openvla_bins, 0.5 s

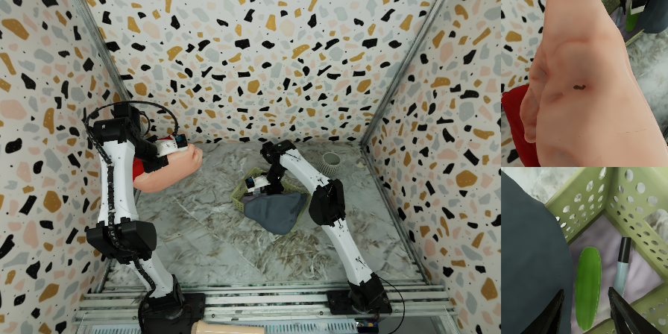R 63 123 949, -29 78 55, -32 -62 72, 60. L -275 -20 748, 24 24 94, 37 87 -31, 4. Camera 875, 0 -64 -77

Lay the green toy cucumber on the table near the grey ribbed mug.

128 140 142 126 130 127 162 128 128 128 128 128 128 0
